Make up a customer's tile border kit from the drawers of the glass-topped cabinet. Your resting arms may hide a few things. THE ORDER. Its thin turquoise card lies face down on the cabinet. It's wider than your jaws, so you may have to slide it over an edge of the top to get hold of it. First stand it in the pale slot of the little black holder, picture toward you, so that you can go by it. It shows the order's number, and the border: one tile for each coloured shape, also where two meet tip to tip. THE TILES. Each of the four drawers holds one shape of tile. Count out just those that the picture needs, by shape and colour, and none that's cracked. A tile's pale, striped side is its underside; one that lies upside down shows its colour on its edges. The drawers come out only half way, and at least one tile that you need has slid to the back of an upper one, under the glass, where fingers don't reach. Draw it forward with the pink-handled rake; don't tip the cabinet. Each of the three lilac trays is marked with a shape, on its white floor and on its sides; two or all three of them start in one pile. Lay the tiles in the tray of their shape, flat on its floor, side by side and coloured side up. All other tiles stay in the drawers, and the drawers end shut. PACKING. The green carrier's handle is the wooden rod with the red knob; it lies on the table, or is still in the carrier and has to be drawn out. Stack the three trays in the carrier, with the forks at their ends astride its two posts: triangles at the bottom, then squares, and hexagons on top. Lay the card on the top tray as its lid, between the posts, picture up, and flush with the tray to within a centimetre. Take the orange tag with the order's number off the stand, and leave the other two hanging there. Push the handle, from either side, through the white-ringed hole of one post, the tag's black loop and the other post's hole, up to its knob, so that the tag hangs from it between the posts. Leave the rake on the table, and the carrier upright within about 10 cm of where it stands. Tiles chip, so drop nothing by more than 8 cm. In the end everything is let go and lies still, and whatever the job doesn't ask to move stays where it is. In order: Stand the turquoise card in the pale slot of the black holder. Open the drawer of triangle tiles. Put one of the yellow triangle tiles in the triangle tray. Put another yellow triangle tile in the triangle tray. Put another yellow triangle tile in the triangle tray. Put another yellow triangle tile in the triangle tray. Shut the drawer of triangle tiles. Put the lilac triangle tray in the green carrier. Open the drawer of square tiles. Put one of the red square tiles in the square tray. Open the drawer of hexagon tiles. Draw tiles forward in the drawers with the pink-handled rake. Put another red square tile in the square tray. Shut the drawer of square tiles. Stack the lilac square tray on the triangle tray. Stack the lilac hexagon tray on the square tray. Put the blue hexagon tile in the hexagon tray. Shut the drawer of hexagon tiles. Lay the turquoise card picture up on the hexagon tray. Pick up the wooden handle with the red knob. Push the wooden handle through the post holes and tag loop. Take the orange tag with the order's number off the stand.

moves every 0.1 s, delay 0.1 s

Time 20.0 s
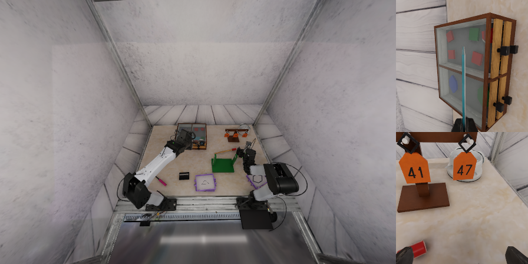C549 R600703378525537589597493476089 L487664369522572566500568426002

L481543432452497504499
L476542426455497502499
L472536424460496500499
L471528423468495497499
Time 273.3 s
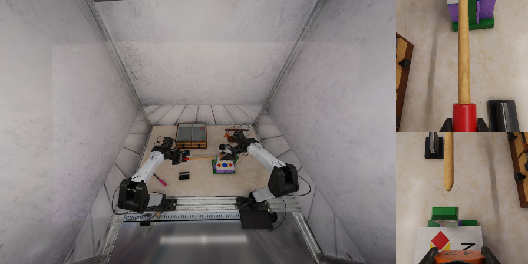C549 R541685349430571501498497600042 L479686343565574513504514401020

R499499491497498502490
R499499495
hold
hold
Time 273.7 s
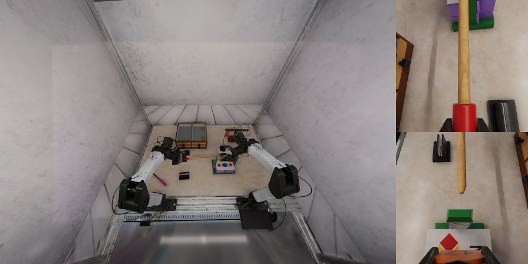C549 R541684346429570498497499600042 L479686343565574513504514401020

hold
hold
R500500502
R500500502
R500500502
R500500502
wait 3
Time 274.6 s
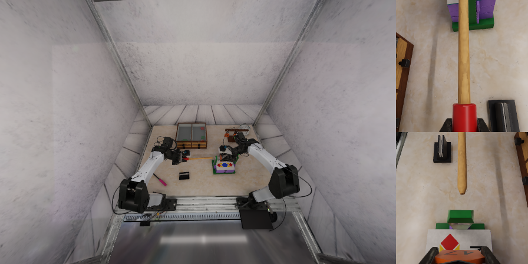C549 R541684346429570498497499600041 L479686343565574513504514401020

hold
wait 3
R498505500 L502500501
R496510500500501500490 L505500501500501501490
R493518499500502500490 L508500502
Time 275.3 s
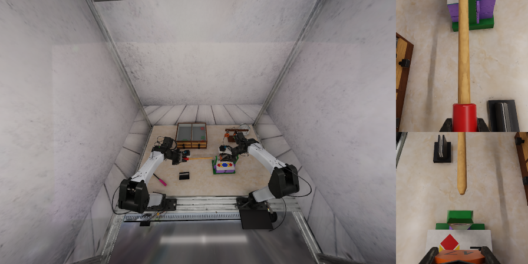C549 R540684346428570498496499600041 L479686343565574513504514401020

R492527498499504500490 L511500503500502501490
R492527499499504499490 L509500505
R492522502501504499490 L507500507
R492514505502504499490 L504500509
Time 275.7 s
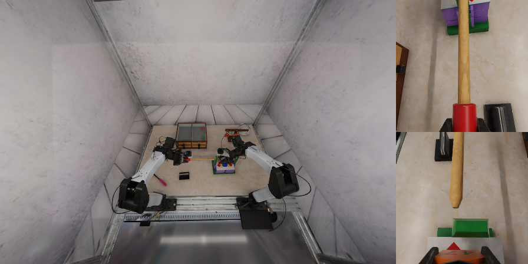C549 R537691344428570497497500600041 L482686341566574511501513401020

R493513504501503499490 L502499509
R495510504500503499490 L501499509
R498509503500503499490 L501499509
R501509501499503498490 L501499509
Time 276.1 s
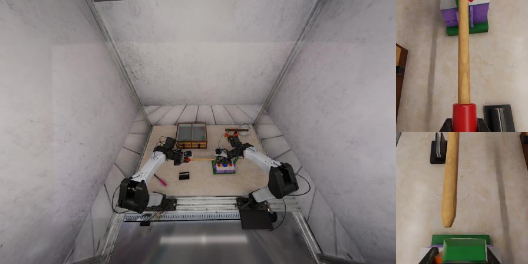C549 R535692345428569499497499600041 L482686341566574510502513401020

R501508500 L501499508
R501507499 L501500505
R501507499 L500500502
R501507499
